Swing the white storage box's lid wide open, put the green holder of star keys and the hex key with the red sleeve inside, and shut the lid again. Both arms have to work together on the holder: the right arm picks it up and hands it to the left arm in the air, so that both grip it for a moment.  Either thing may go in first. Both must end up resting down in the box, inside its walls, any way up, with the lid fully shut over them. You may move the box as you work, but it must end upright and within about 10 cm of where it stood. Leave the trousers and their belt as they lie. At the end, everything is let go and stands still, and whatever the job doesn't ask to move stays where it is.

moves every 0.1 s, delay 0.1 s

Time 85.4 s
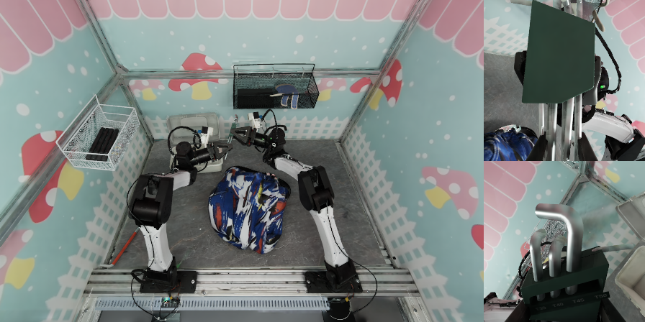C552 R485652405403478513488583554051 L485659391593492536512414450025

R498502498
R498501497 L500498501
R498501497 L500498501
R498501497 L500498501
R498501497 L500498501
R498500497 L500498501
R498500497 L500497501
R498500498 L500497501
R498500498 L499497501
R498499498 L500497501
R498499498 L500497501
R498500498 L500497500
R499499498 L500497500
R499499498 L499498500
R499499498 L499497500
R499500498 L500498500
R499500498 L500498500
R499499498 L499498500
R499499498 L499498500
R499499498 L499498500
R499500498500499500535 L499498500
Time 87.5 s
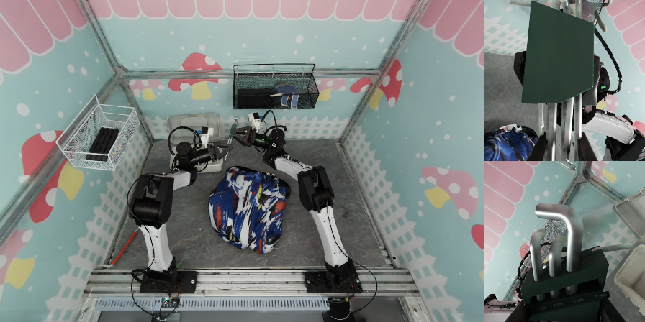C552 R485652406403478514489584553050 L486659392593492536512414450025

R499500498500499500535 L499498500
R499499499501499500529
R506499507501503500500 L500499497
R513501514501505501500 L501499496
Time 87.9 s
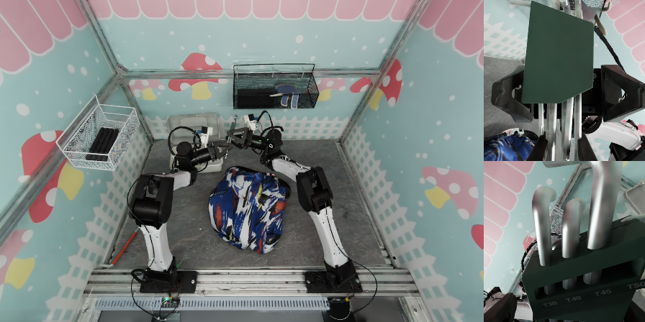C552 R481652400402479507486585551084 L485659393592492539514415449025

R513500515501506501500 L501499496
R511500513501505501500 L501499496
R506500509501504501500 L501499496
R501500504 L500499497
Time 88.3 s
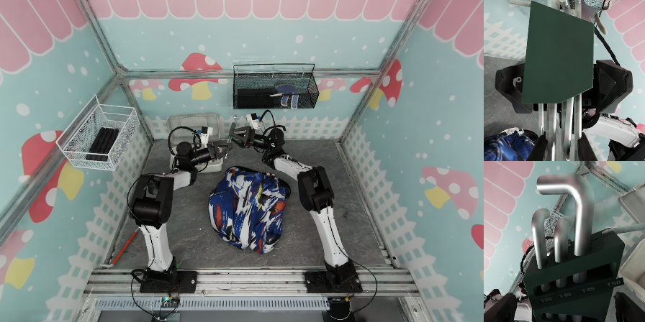C552 R484652404403479511488585551084 L485659392592492538513415449025

R510502500 L489500494
R521506497 L479501492
R535508496501502500500 L475505497503498504490
R544505495 L472509505505494507490
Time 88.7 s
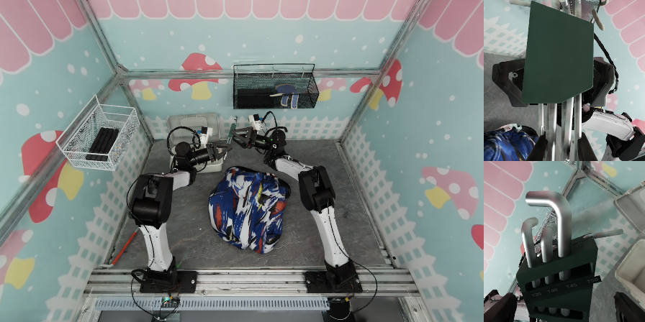C552 R489655404403480514490586551084 L482660391593492536512415449025

R547499492502502501500 L475511510507493510490
R532494489503500501500 L484508506506495508490
R530492488503505501500 L485508510508495511490
R532492489502511501500 L483508516511493515490
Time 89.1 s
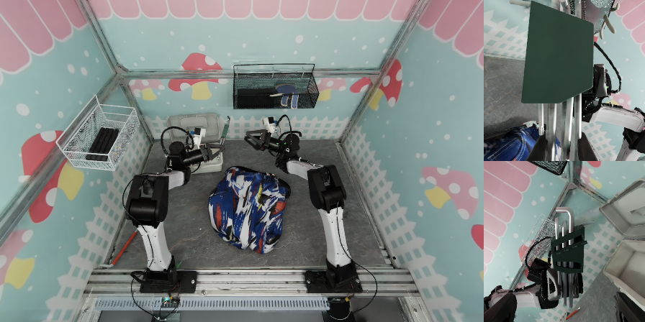C552 R503656405404479521493585552084 L476664394591497541522419446025

R527494491501511501500 L484506516510494514490
R532490496503516501500 L479509519512493516490
R538490501504521501500 L477515520512492519490
R542495499502525500500 L474519522513492522490
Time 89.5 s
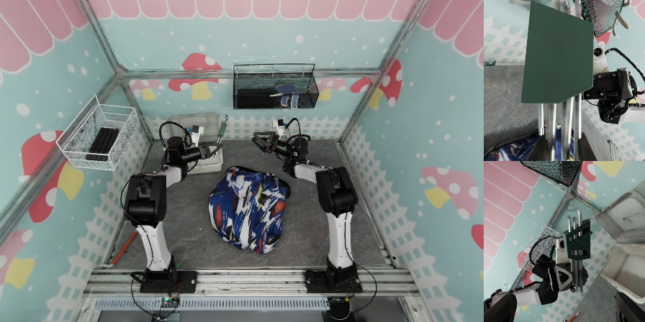C552 R514655401409480537501586551084 L471666401588506547538432437025

R543493500503527500500 L472523523512493524490
R536494500504523499500 L472527522511495526490
R529497501503519499500 L473532520509496526490
R517502503502512499500 L474539517507498527490
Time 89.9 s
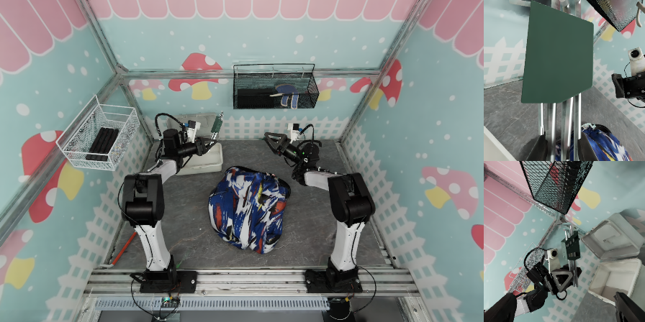C552 R524652400419478554512584552084 L464667408582516554555452431025

R509505503500507499500 L474543513505499527490
R504505502500503499500 L474543511504501527490
R502505500 L474539508504502527490
R501505499 L474536506504504527490
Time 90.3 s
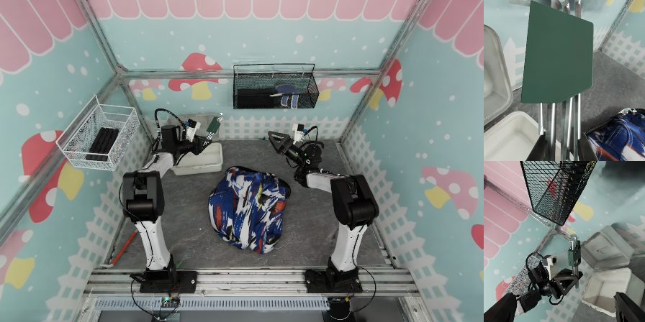C552 R526651401422478558515584553084 L457674413575531558566475429025

R501505499 L475534503504506526490
R501504499 L476534501503508526490
R501502499 L476534499502509525490
L477534496501510525490
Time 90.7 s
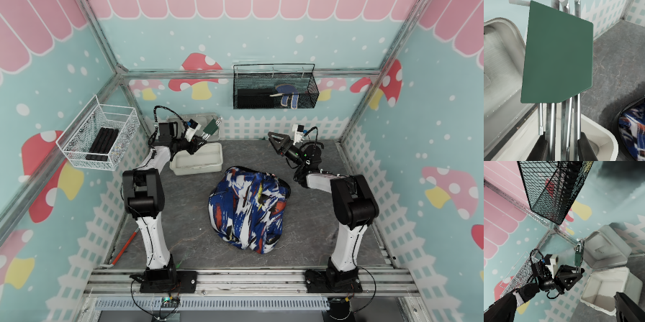C552 R526653401422479559516584552084 L450679417567545560566502425025

L478534494500511524490
L479533493499512523490
L480532492498513522490
L480531490498514522490
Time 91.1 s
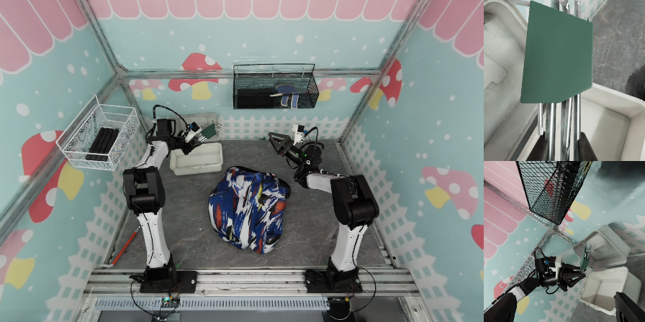C552 R526653401422479559516584552084 L443684420558557558556524420025

L481531488497515521490
L482530487496515520490
L484529486495515517490
L488527484493512512490
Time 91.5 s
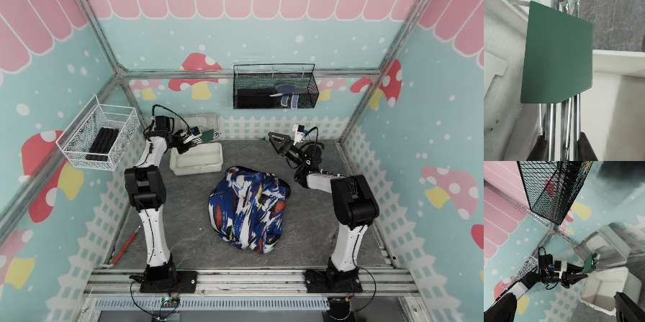C552 R526653401422479559516584552084 L436688421549567555537541417025

L490526483492511509490
L493524482491510507490
L494523483492509506490
L495522483491508505490
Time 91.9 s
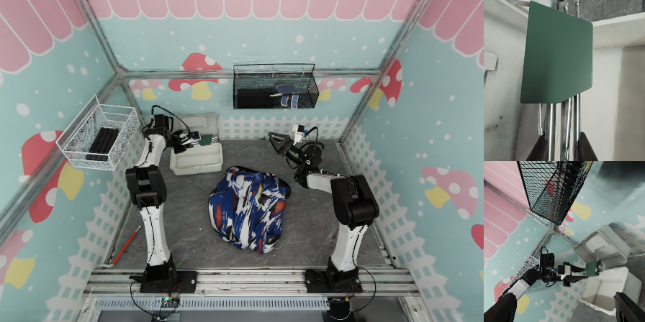C552 R526653401422479559516584552084 L433690421544573552522547415025

L495523483491508504490
L494522484491508504490
L496521483490506501490
L499520482489503498490
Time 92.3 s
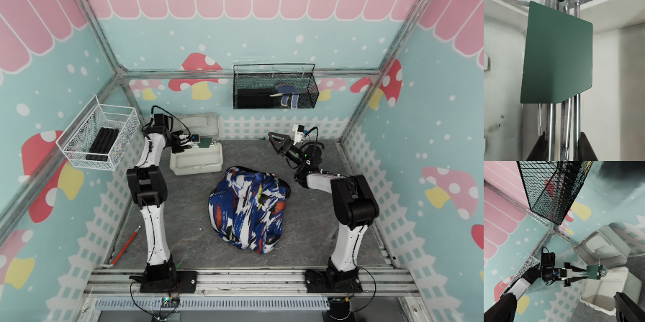C552 R526653401422479559516584552084 L430692421541576550511550414025

L502518482489502496490
L504517483489501494490
L504517483489500494490
L504516484490500494490
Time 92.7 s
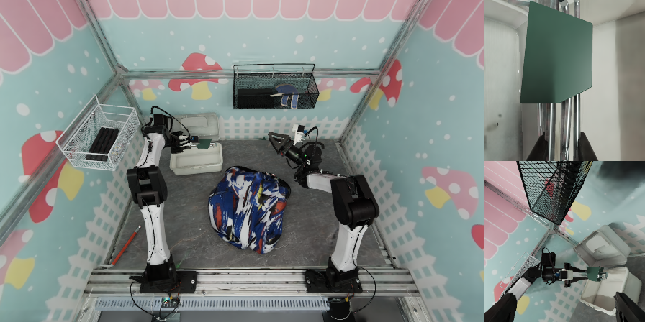C552 R526653401422479559516584552084 L429693420540578549509549414025

L504515485491500494490
L505512488492500494490
L506510490493500494490
L506508492495500495490
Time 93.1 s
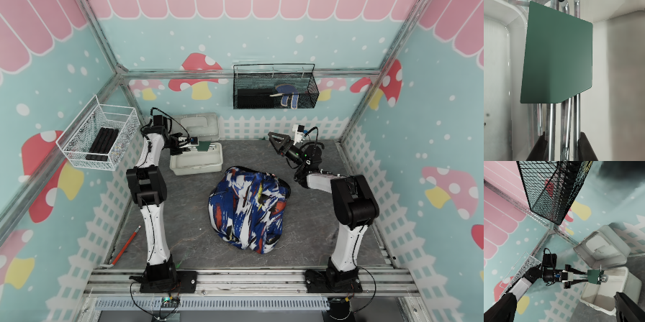C552 R526653401422479559516584552084 L429695417542579544511544411025

L505503495497500497490
L503499498
L501496500
L501496501
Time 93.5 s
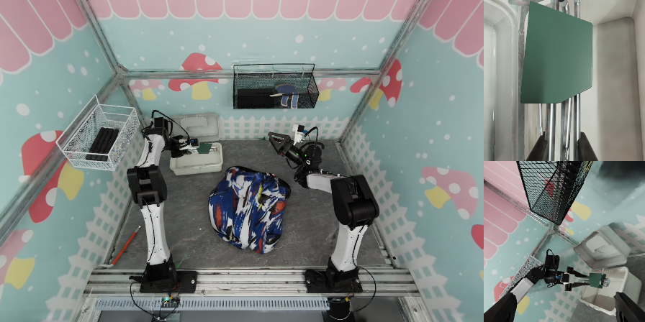C552 R526653401422479559516584552084 L430697416544580541512540409025

L500496501
L500497501
L500496501
L500497501
L500497501
L500497501
L500497501
L500497501
L500497501
L500497501
L500497501
L500507502500501500490
L501516503500502499490
L502529504498503498490
L502541504497504497490
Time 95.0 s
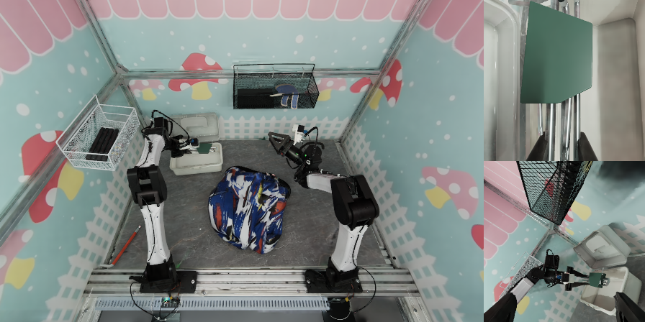C552 R526653401422479559516584552084 L430697417545579542512542410025

L502542502496503497490
L502544501495503497490
L501539500495503497490
L501534501497503497490
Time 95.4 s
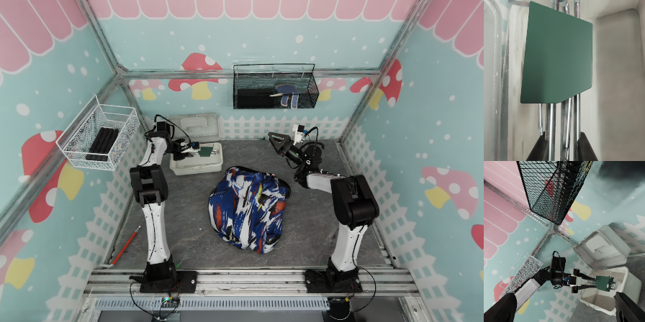C552 R526653401422479559516584552084 L431707417547579539511538408025

L501531501497503497490
L500522501498502498490
L500519501499502498490
L500518501499502498490
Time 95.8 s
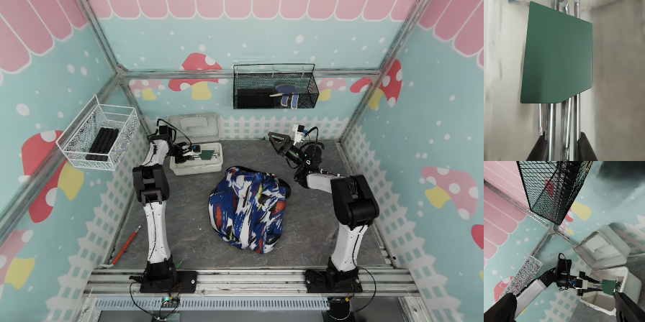C552 R526653401422479559516584552084 L431712417548579537510536407025

L500519501499502498490
L500522500497502498490
L500524499497502498490
L499522499497502498490
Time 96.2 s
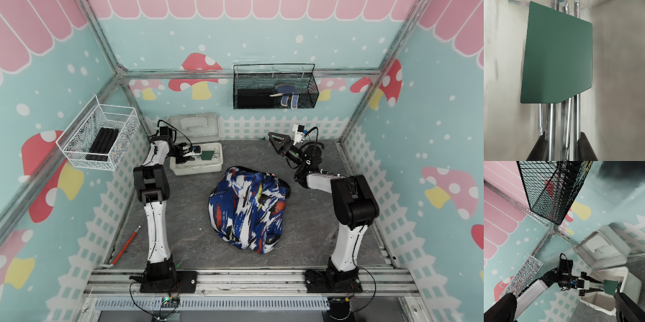C552 R526653401422479559516584552084 L432715418549579536510536407025

L500517498498502498518
L500513498498502498518
L499511499498502499516
L496515497497501501500
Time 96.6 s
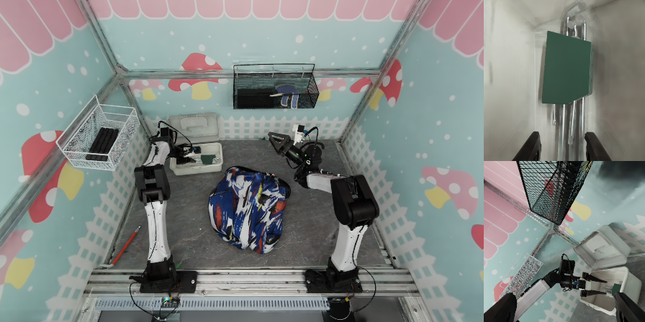C552 R526653401422479559516584552084 L433713419553576537510538408041

L494522494495500502500
L494529490493500502500
L494528490492499502500
L495526490493499502500
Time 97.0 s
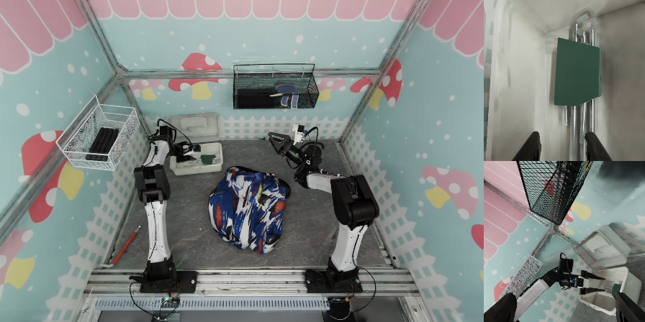C552 R526653401422479559516584552084 L432715420553576537509538408041

L496518493495499502500
L497508496497499502500
L497500500
L498498501
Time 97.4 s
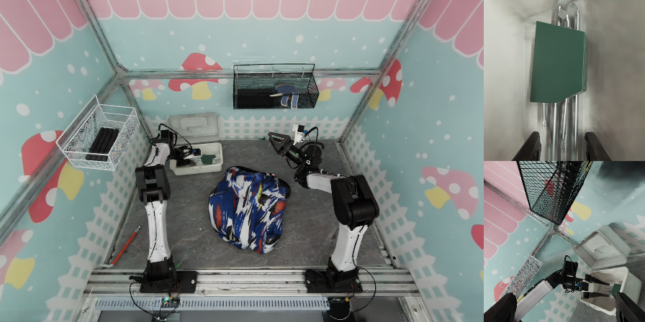C552 R526653401422479559516584552084 L432719418552578534509534407041

L499498501
L499497501
L499497501
L499497501
L499497501
L499497501
L499497501
L499497501
L499498501
L499498501
L499498501
L500498501
L499498501
L499498501
L499498501
L500498501
L500498501
L500498501
L501498501
L501498501
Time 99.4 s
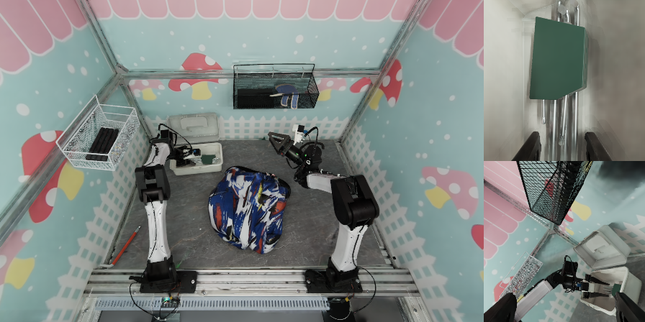C552 R526653401422479559516584552084 L431719418551579534509535407041

L502498500
L502498500
L501487499501500500500
L501476498502499501500
L500458497504498503500
L499441496506497504500
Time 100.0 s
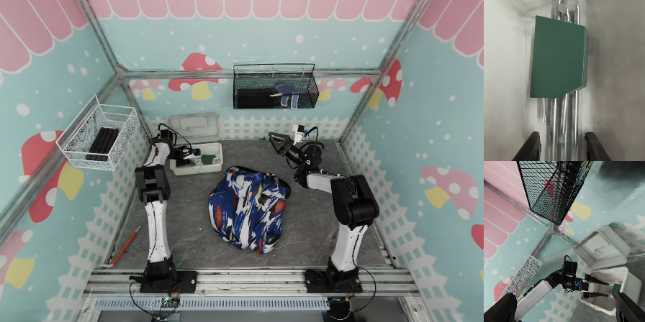C552 R526653401422479559516584552084 L431717418550579535509536407041

L499433489505495505500
L499436482502494506500
L498462468496493507500
L497485457491493509500
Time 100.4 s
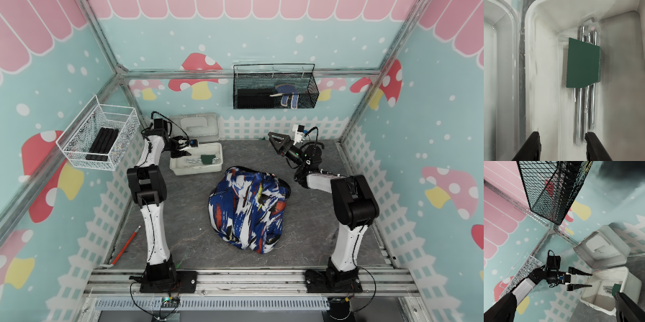C552 R526653401422479559516584552084 L429694415543579544511544411041

L498503459489493508500
L496507460490494508500
L495508460492494509500
L497506460493494508500
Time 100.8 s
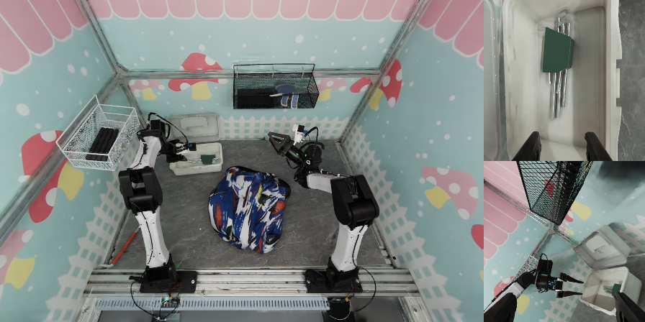C552 R526653401422479559516584552084 L426696401533587536514533407041

L496503462495494509500
L495503464497494509500
L495507462496495509500
L493510460496495508500
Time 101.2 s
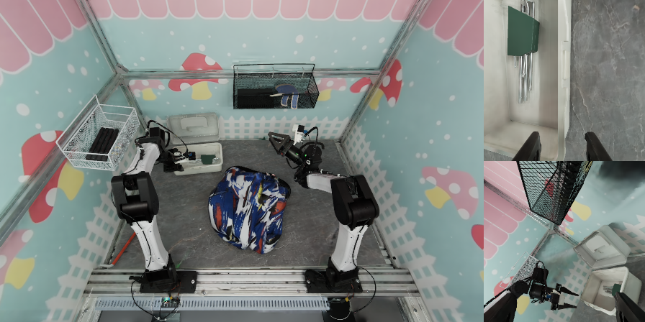C552 R526653401422479559516584552084 L424698386523592531516528405041

L492510461497494508500
L490512460497494508500
L493508473498495506500
L490508474499494505500
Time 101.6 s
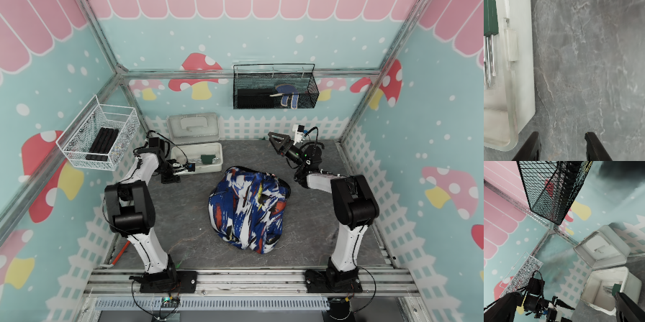C552 R526653401422479559516584552084 L423701374516595527518525405041

L487510471499493505500
L484513460497491505500
L488509471498493504500
L487508473499492503500
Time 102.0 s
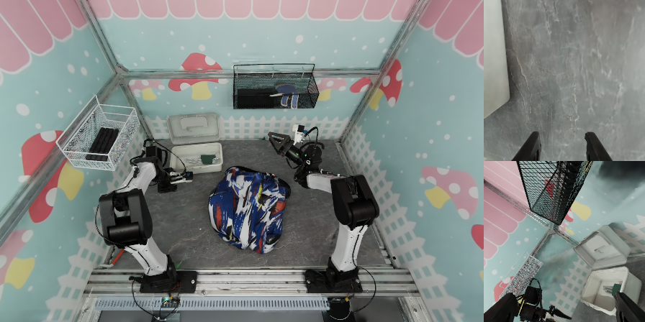C552 R526653401422479559516584552084 L419703363510596526523523406041

L485510470499491502500
L481513461497489502500
L486509470498491502500
L486507472498490501500
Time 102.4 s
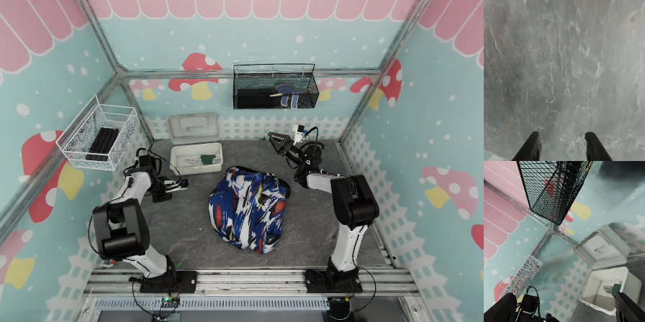C552 R526653401422479559516584552084 L414706354506597525531522408041

L484508469498489501500
L479510461498486500500
L485508470498489500500
L485507471499488500500
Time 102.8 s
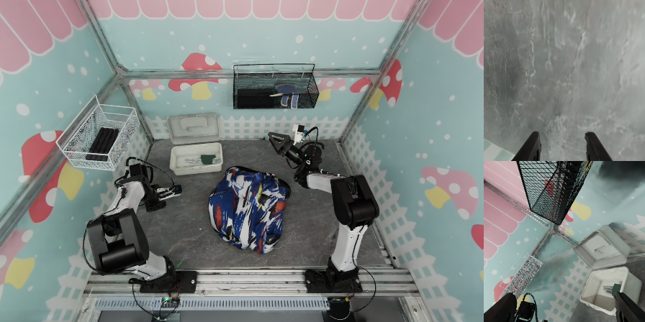C552 R526653401422479559516584552084 L408707345502597525542522412041

L483508470499486499500
L481509465498484498500
L479507464499482498500
L479506465500481497500
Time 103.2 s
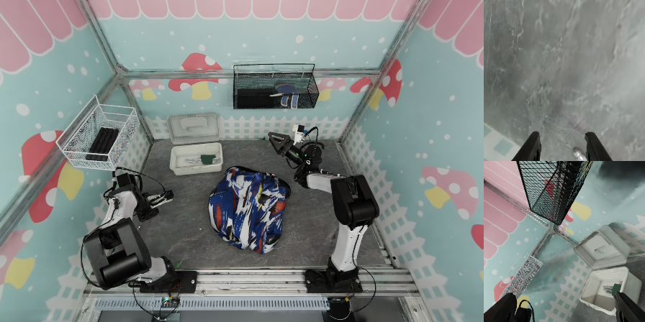C552 R526653401422479559516584552084 L401707336498597525555522420041

L485506470500484497500
L486505471501483496500
L486505470501482496500
L490506475501485496500
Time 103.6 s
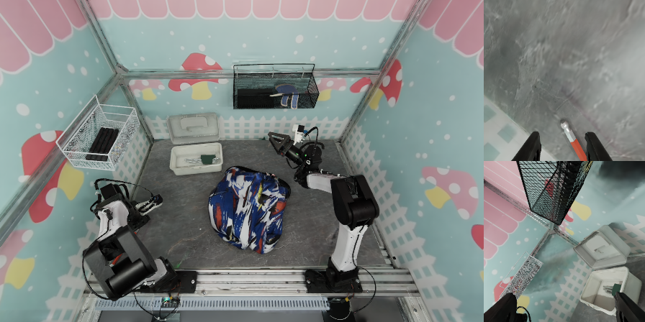C552 R526653401422479559516584552084 L392707326493596526571523433041

L490505475502485496500
L492505475502485495500
L492505477502486495500
L495504480503487496500
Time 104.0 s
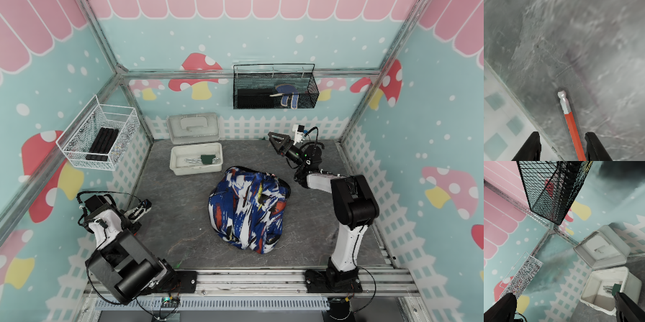C552 R526653401422479559516584552084 L386707318488596526582524447041

L499505483503489496500
L500505484503490496500
L501505488503492496500
L502506491502493496500
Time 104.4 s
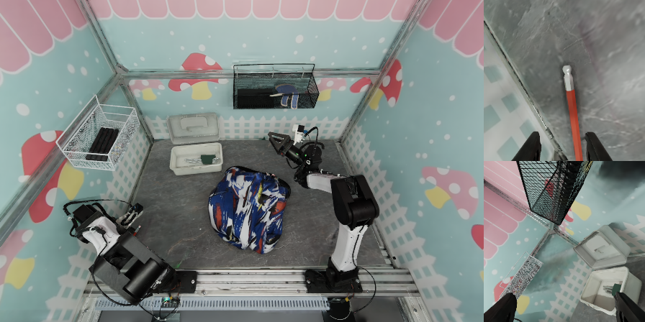C552 R526653401422479559516584552084 L382707313485595526587525458041

L505506495502496496500
L505505495502496496500
L505505494502496496500
L504505493502495497500
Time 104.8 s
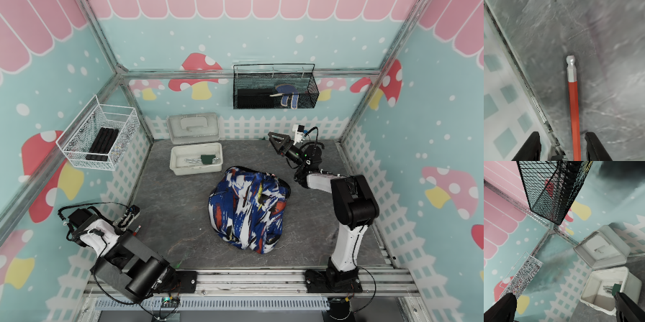C552 R526653401422479559516584552084 L381707311484595527589525462041

L505505493502495497500
L506506495502496497500
L507506497502497496500
L508506500502499496500
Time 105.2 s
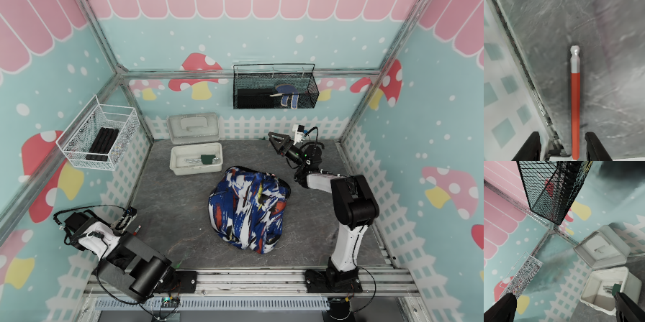C552 R526653401422479559516584552084 L380706309483595526591526466041

L508506501502499496500
L508506501501500496500
L508506501501500496500
L507505500501500497500
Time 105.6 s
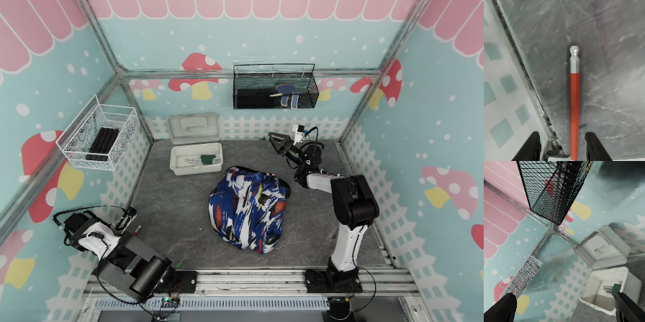C552 R526653401422479559516584552084 L381707309484595527591525466041

L505504500
L503502500
hold
hold
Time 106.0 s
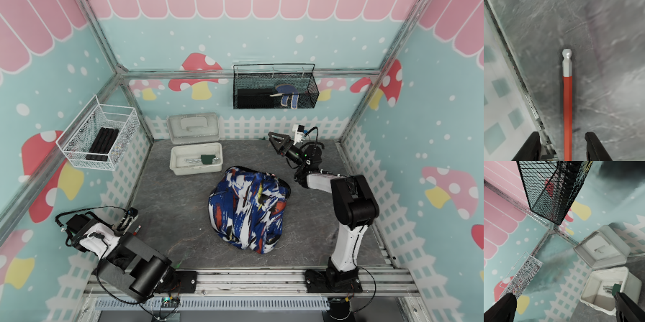C552 R526653401422479559516584552084 L382708309486595528591523467041

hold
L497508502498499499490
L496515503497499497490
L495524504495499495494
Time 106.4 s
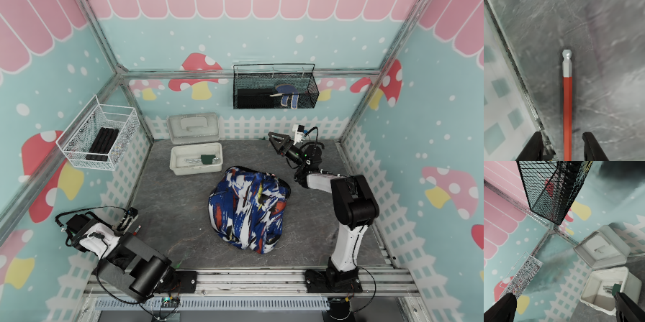C552 R526653401422479559516584552084 L382709309488595527592521468032

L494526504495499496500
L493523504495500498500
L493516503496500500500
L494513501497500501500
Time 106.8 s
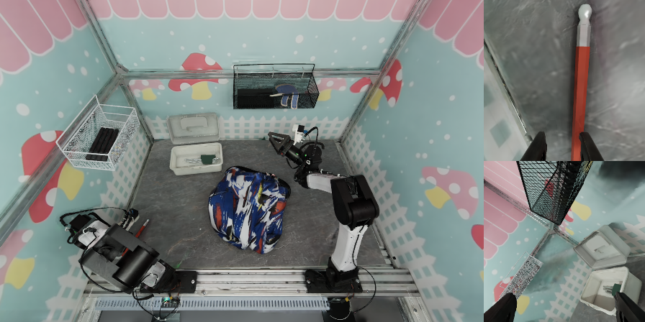C552 R526653401422479559516584552084 L381716310493597524594515468031

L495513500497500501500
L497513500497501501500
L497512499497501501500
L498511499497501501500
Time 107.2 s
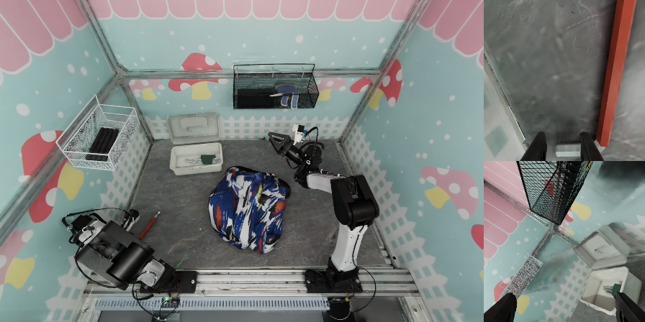C552 R526653401422479559516584552084 L380719311493597524594515468031

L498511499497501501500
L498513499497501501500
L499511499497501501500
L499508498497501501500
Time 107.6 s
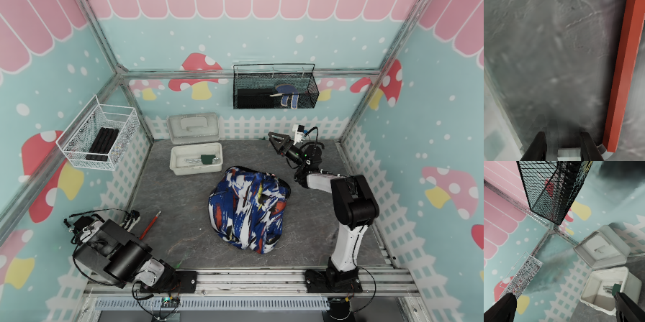C552 R526653401422479559516584552084 L380721311493597524594515468031

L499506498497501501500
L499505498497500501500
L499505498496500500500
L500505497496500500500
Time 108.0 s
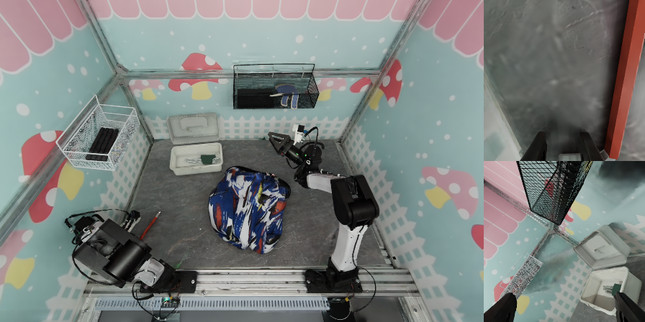C552 R526653401422479559516584552084 L380722311492597524594516468031

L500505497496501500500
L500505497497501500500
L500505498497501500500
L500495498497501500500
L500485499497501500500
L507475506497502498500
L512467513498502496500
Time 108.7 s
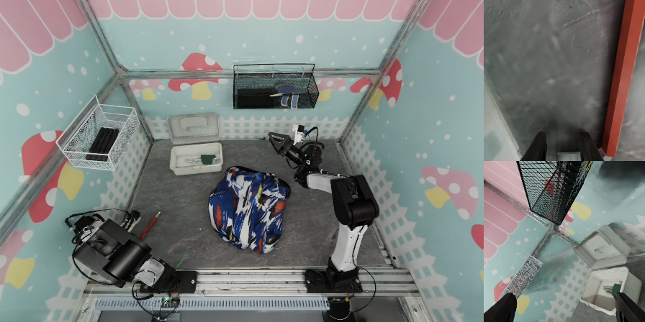C552 R526653401422479559516584552084 L381720311494597523594514468031

L523474520500503493500
L532486522500502489500
L531495517500501489500
L528500517500500489500
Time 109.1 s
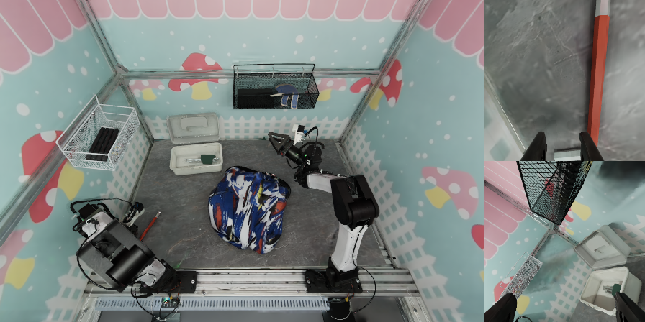C552 R526653401422479559516584552084 L388714318501597523593508463031

L522502517501500490500
L519504517501500492500
L512507513501500494500
L506509508501499497500
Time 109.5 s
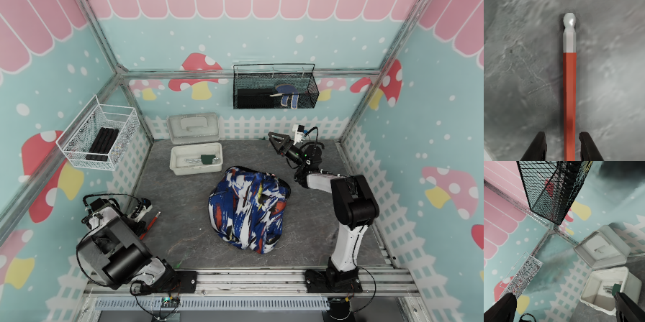C552 R526653401422479559516584552084 L394716322509597523593501463031

L502512505
L502513503
L502510504
L501508504
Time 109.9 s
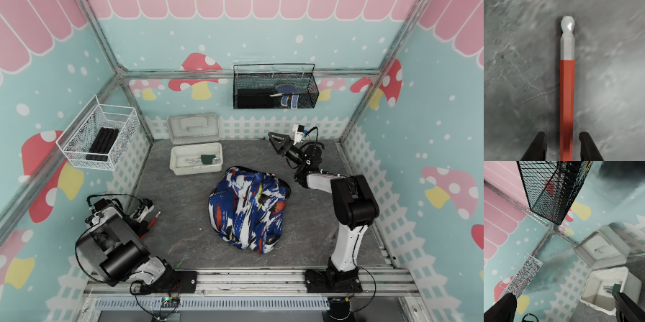C552 R526653401422479559516584552084 L395719322509597523593500464031

L501508504
L502510503
L502510503
L502507503
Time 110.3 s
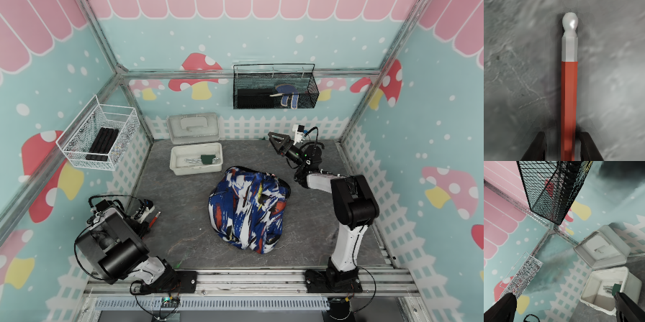C552 R526653401422479559516584552084 L394722322509597523593500465031

L501504503
L502503503
L502503503
L502503503
L502503503
L502503502
L502503503
L502503503501502498468
